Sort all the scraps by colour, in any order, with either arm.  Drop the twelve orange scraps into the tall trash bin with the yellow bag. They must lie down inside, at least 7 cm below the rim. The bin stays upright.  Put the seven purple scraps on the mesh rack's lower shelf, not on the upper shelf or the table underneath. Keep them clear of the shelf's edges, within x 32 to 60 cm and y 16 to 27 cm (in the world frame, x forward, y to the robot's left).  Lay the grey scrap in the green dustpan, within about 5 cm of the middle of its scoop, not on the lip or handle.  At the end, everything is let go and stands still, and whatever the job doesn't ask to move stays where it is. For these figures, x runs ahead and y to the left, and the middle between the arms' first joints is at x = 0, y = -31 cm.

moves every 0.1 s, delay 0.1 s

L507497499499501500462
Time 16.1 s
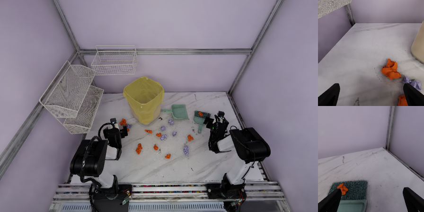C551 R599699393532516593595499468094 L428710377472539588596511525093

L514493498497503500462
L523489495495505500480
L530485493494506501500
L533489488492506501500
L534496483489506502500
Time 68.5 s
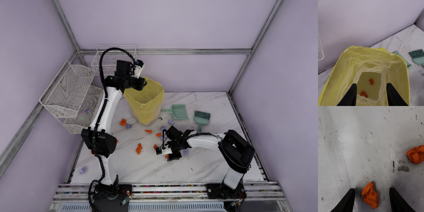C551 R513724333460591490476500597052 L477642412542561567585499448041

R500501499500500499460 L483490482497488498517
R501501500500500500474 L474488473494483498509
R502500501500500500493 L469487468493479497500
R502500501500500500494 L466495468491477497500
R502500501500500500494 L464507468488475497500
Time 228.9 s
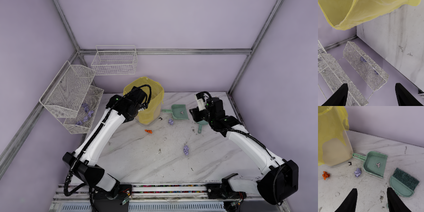C551 R554667381468558575593501538044 L453651366457571555522567429068

R536519483496510498500 L542528491501487477500
R532517484496509498500 L543531492499487478500
R527514486497507498500 L542532491498487479500
R525512488497507499500 L541531491497486479500
R522511490498506499500 L541533492496486480500
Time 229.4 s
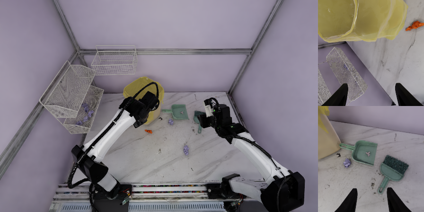C551 R566674376477563575596501528044 L468659364467579552546562436068

R519510491498505499500 L542534493496486481500
R517509491498505499500 L543533494496487482500
R515507492498504499500 L543532497497487482500
R514506492499504498500 L543532500497487482500
R514507493498504498500 L543531502497487482500
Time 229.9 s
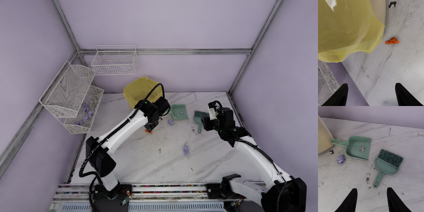C551 R571678373482564574597500524044 L482671363473586544565550442068

R514507492498504498500 L543529505497488482500
R514507493498504498500 L544527508498489482500
R513506493499503498500 L544524513499490481500
R512506494499503498500 L544524517500491481500
R511505495499502499500 L543523518500491482500
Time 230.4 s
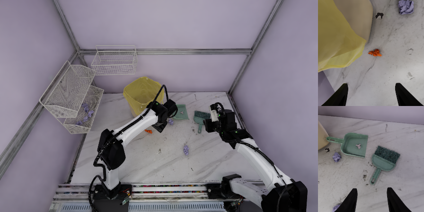C551 R574680371485565574598500521044 L494684367480591537579537451068

R508503496 L543522522500492482500
R506501497 L542522525500492482500
R504501497 L540520525500493482500
R503501497 L538520527501493482500
R503501497 L535520529501493482500
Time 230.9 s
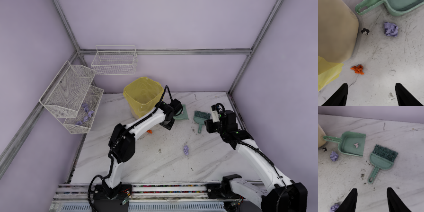C551 R576681371486566574598499519044 L508695375491593536588524459068

R503501497 L533518529501494483500
R502501498 L527512522501495486500
R501501499 L525508519501496487500
L522506517501497488500
L520505517501497488500
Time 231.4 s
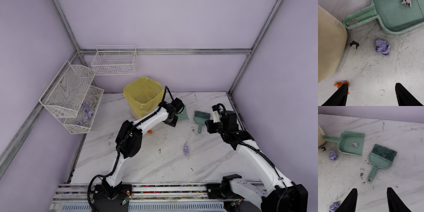C551 R577681370487566574598499519044 L515703384499593536593514466068

L517506515501497489500
L515505513500498490500
L516503511501499491500
L515502511501499492500
L514502510501499492500
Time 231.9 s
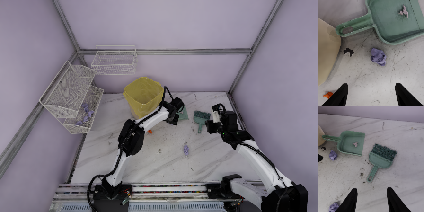C551 R577681370487566574598499519044 L518706388504593536595508469068

L514502510501499492500
L513502510500499492500
L511500508500499493500
L510498506501500494500
L508497504501500495500
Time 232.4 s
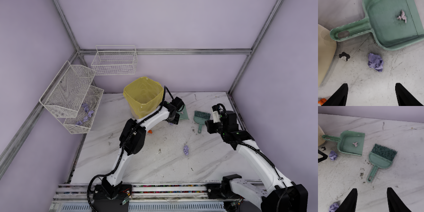C551 R577681370487566574598499519044 L520708390507593537596505471068

L508497504501501495500
L508497503500501495500
L508497503500501495500
L506498503500500496500
L504498503
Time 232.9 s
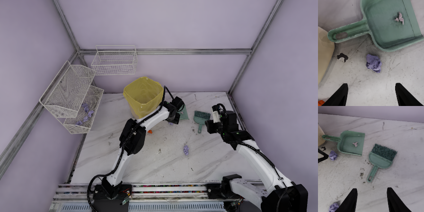C551 R577681370487566574598499519044 L521708390509593537596502471068

L503498502
hold
hold
hold
hold
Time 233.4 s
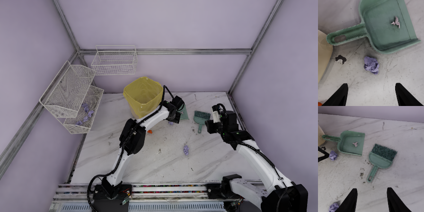C551 R577681370487566574598499519044 L522707391511592537596500471068

hold
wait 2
L501514503
L502525506500501501500
L502527506
L501530506
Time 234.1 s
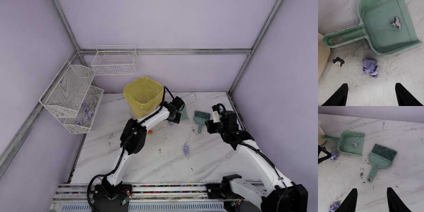C551 R577681370487566574598499519044 L523710392512592538596500471068

L500527506
L500525506
L500523505
L500518504
L500515503
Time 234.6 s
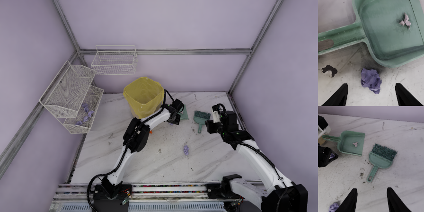C551 R577681370487566574598499519044 L524718395511592537596500472068

L500513503
L500511503
L500511503
L501510503
L501507502
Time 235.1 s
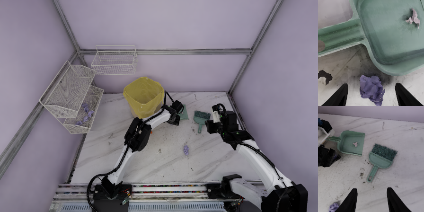C551 R577681370487566574598499519044 L524723396510592537596500472068

L500505501
hold
hold
hold
hold
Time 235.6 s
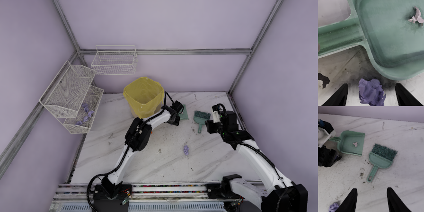C551 R577681370487566574598499519044 L524724397511592537596500472068

hold
hold
hold
hold
hold
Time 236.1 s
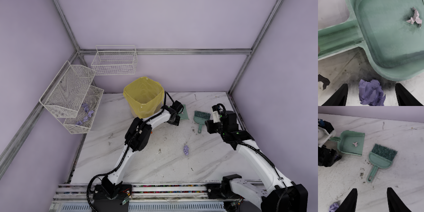C551 R577681370487566574598499519044 L524724397511592537596500471068

R500500500500500500511 L499501498500500500460
R500500500500500500511 L499501498500500500460
R500500500500500500506 L499501498500500500460
L499498498500500500477
L500497498500500500482
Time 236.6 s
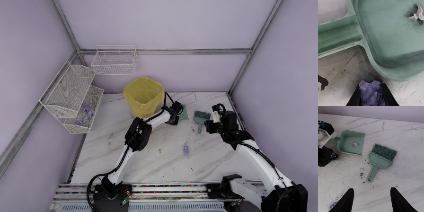C551 R577681370487566574598499519055 L524725397511592537596501470025

L499497498500500500482
L494486489501503503482
L488475481501506507490
L484468476501508510490
L479461476502508512490
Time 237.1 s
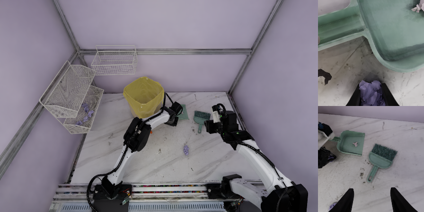C551 R577681370487566574598499519055 L522724394509593536595503468025

L477459473502509513490
L475461471502510514490
L470466470501510515490
L466470470501510515490
L464472470500510516490
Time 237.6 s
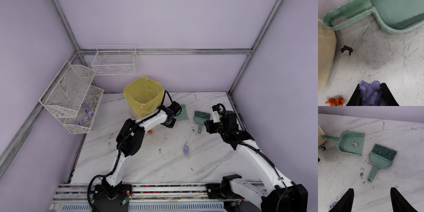C551 R577681370487566574598499519055 L513713384501594535589515458025

R486505502501497500500 L462473472500510516490
R472509503502493501500 L462473473500510515490
R462513505503490502500 L461475473500510515490
R460516505504490503500 L460475474500510515490
R460515506505491503500 L459474476500510515490
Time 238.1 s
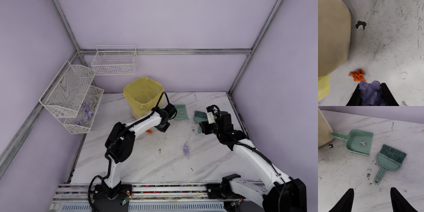C551 R568684370480566572596499528055 L500705374490594533580527447025

R459512506506491504500 L458475477500510515490
R458509507507491504500 L457475478499511515490
R459509507508491504500 L456476479499511515490
R459508506508492504500 L454476481499510515490
R458509505508492504500 L452476482499510516490
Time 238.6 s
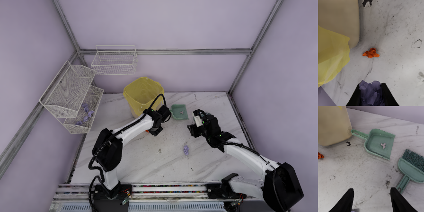C551 R551691370466563570590501543055 L487697365483593534568536436025

R457507505508492505500 L452476483498511517490
R458507505508492505500 L452476484498511517490
R459507504508492505500 L451477486497511518490
R458507503508491505500 L450478488497512520490
R458507502508491506500 L451479490497512520490
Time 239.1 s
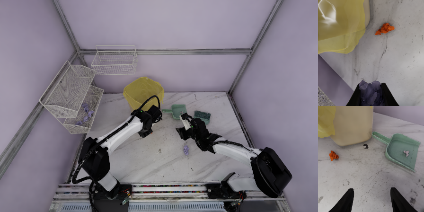C551 R534697370455558567583501555055 L472689360474590535553544428025

R458507501508491506500 L451479493496512522490
R457506500509491506500 L451478496496512523490
R457504499509491506500 L451477501496512524490
R458502500509491506500 L451475504496512525490
R463498501509492506500 L452472507496512525490
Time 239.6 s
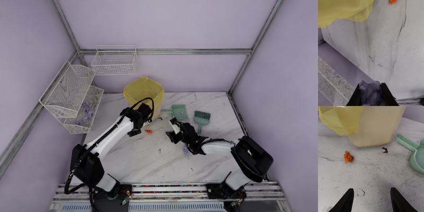C551 R518705368444554563575501566055 L456682359460585535533549420025

R466493503509493507500 L455469509497513525490
R469489504509494507500 L459464512498513524490
R471489503508494506500 L463458514499514523490
R474490502508495505500 L466454519500513521490
R477492501507495505500 L466453521500513521490
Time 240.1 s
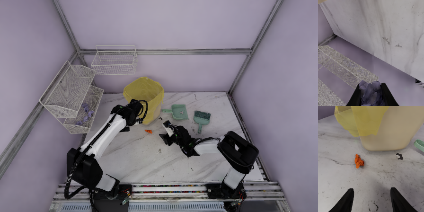C551 R507708367438549561570500571055 L441674362446575537508549413025

R480493501506496504500 L468455522500511520490
R482493501505496504500 L468461524499509520490
R482493501505496504500 L467465528499507519490
R482493501505496504500 L467469531498506519490
R482495500505496504500 L467479536497503518490
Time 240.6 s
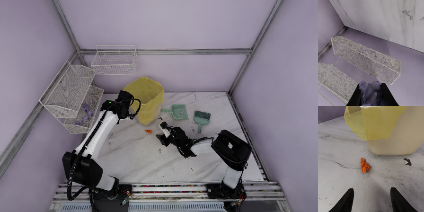C551 R502710367434545560568500574055 L428663370437565542488545412025

R483495500505496504500 L468486538496501517490
R484494500505496503500 L470489538497499516490
R488492500504497503500 L470493538498497515490
R490490500504497503500 L470494538499496514490
R492491500503498503500 L469496537499495513490
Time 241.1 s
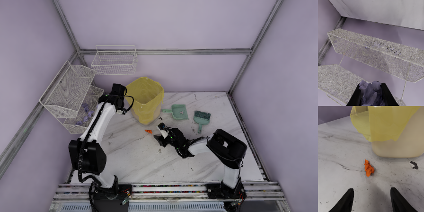C551 R499711367432544559566499575055 L416663383427557537480534408025

R493492500503498503500 L469498537499495512490
R493493500503498502500 L470500537499495511490
R493493500503498502500 L472501535500496509490
R494494500502499502500 L472503535500496507490
R496496500 L472505535500496505490
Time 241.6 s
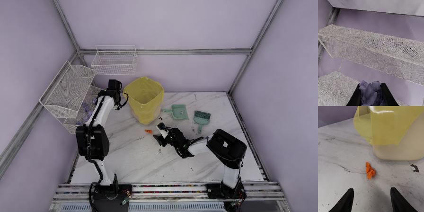C551 R498709367431541559565499576055 L404668396420552530481526405024

R499498501 L473505535500497504490
R500500501 L474510534500498501490
L476513534500499497490
L479514533501500495490
L484515530500501491490
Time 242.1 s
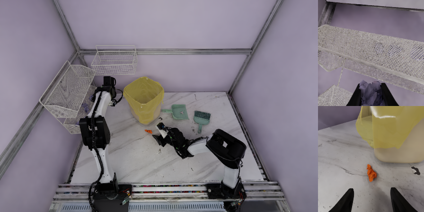C551 R497709367430540559564499577055 L393674408419552526485524404024

L489516523499502489490
L493515518499503489490
L495515513498503490490
L497514510498502491490
L499510508498501494490
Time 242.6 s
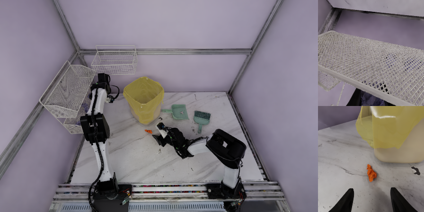C551 R497709367430540559564499577055 L387679416426561528486527405024

L500509506498501494490
L500509505499501493490
L498509506499501492490
L497510505499500491490
L497511506499500491490
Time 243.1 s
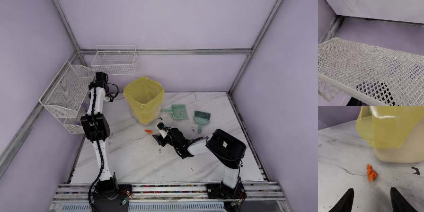C551 R497709367430540559564499577055 L386681419431566529486527405024

L500511503499500493490
L502509501499500495490
L503507499499499497490
L502505500
L501504500
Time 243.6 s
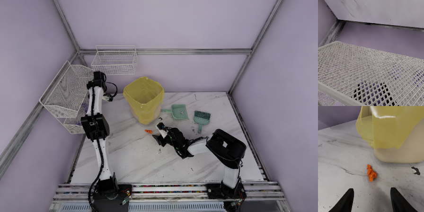C551 R497709367430540559564499577055 L386683420435570529486527405024

L501503501
L501503501
L501502501
hold
hold
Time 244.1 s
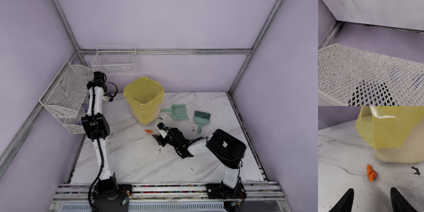C551 R497709367430540559564499577055 L386684420436571528488527404024

hold
hold
hold
hold
R495513504 L500500500500500500524
R490526509 L500500500500500500524
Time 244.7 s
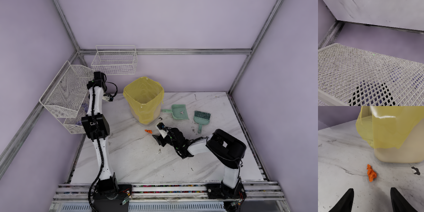C551 R497709367430540559564499577055 L386684420436571528488527405026

R483532515 L500500500500500500518
R482527517
R483511516502500502500
R483500515504500504500
R485499513503500503500
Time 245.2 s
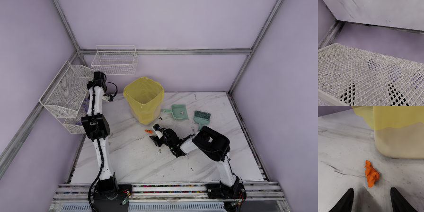C551 R491721372431543558564499577055 L386684420436571528488527405047

R487502511502500502500
R491504508
R493504506
R494505505
R495506504
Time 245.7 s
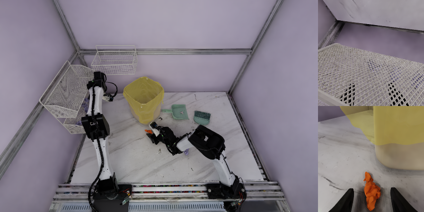C551 R486721376430540559564499577055 L386684420436571528488527405047

R496507504
R496508504
R496507503
R498506501
R500506499
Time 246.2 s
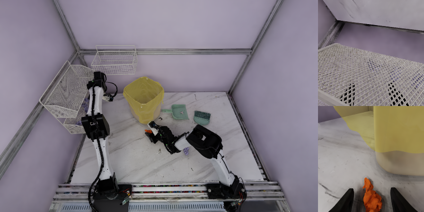C551 R483722378430539560564499577055 L386684420436571528488527405047

R501506499
R501506499
R501506499
R501506499
R501504499
hold
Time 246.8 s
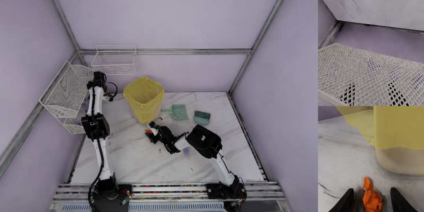C551 R483723378430540559564499577055 L386684420436571528488527405047

hold
hold
hold
R500500500500500500460
R500501499500500500460
R501500499500500500471
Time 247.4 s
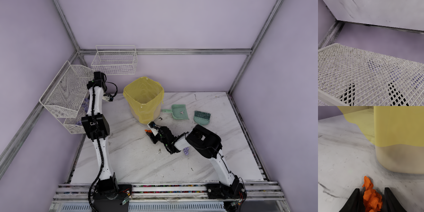C551 R483724378430541559564499577027 L386684420436571528488527405047

R501500499500500500490
R501501499500499500491
R502500498500500500491
R509489495
R517478492
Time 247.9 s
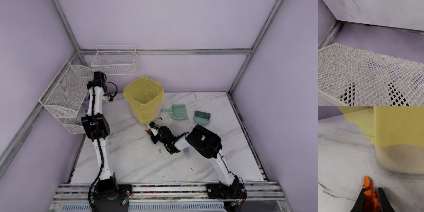C551 R484724378430541559564499577016 L386684420436571528488527405047

R523465490
R524453490501499501490
R522446494502499503490
R523448496
R520452497
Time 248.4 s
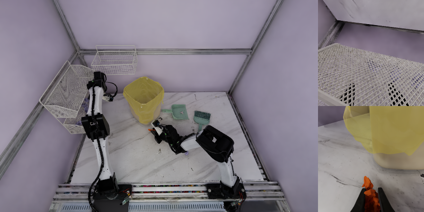C551 R491712374430541559564499577016 L386684420436571528488527405047

R518455497
R515456500500499500490
R513455503501499500490
R509453507501499501490
R506448510502499502490
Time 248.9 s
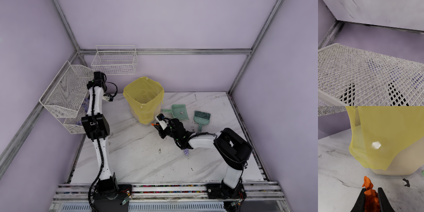C551 R496696375430540559564500577016 L386684420436571528488527405047

R505444510503499503490
R507444508503499503490
R509444506503499502490
R510444505503499502490
R511443504503499502490
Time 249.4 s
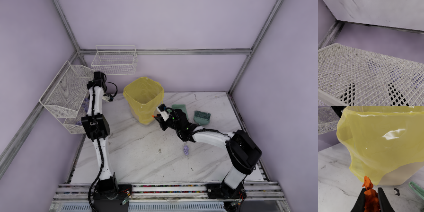C551 R497679379429537560564501576016 L386684420436571528488527405047

R512443503503499502490
R512443503503499502490
R512443503503500502490
R510444503503500502490
R509444504503499502490
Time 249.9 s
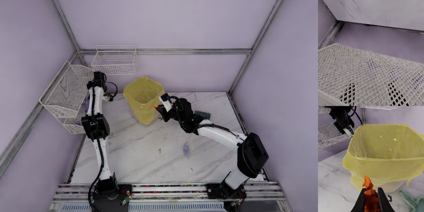C551 R500662383428533561565501576016 L386684420436571528488527405047

R506445507504499503490
R503446510504500503490
R497454515504500503490
R490465521
R485481529501500500490
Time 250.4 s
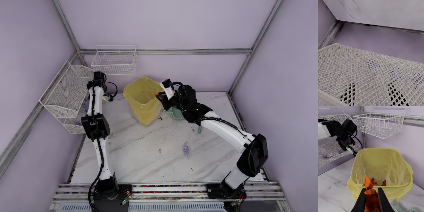C551 R499640388426525563565500576016 L386684420436571528488527405047

R482490532500501500490
R481495533501501500490
R480495533502501501490
R481496532
R483498529
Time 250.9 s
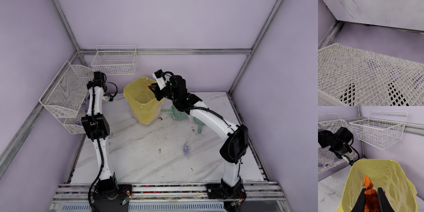C551 R488637401426523563565500576016 L386684420436571528488527405047

R488498522502501501490
R492500518
R494500515
R495498514
R496499512
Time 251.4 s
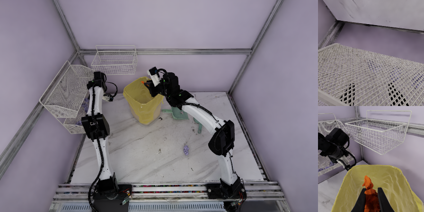C551 R482640409426522564565500576015 L386684420436571528488527405047

R498499510501501501490
R499498509
R500496507
R500496507
R500497507
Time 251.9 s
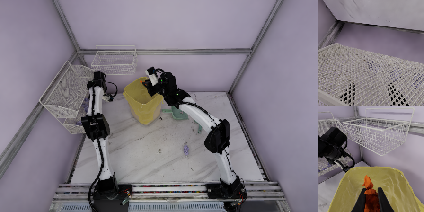C551 R479642412426522564565500576015 L386684420436571528488527405047

R500498507
R501498506
R502496504
R503494503
R503493503
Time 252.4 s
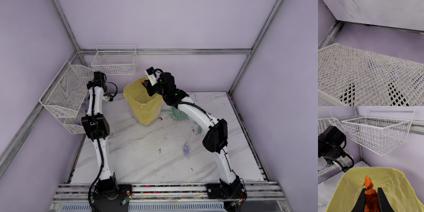C551 R478643413426522564565500576015 L386684420436571528488527405047

R504493503
R504493503
R503494502
R503497502
R502499501
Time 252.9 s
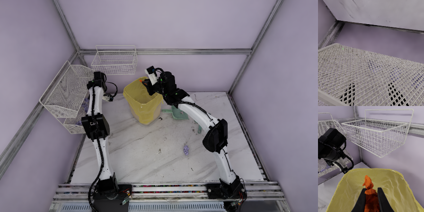C551 R479641414426521564566500576015 L386684420436571528488527405047

hold
hold
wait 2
R500500500501501500532
R501500499500501500532
R501501499500500500522
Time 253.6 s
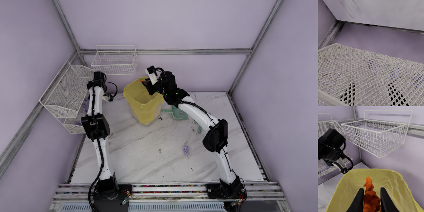C551 R479641414426521564566499575035 L386684420436571528488527405047

hold
R513495494499502499500
R524488489498504498500
R537482483497506497500
R545467478499507498500
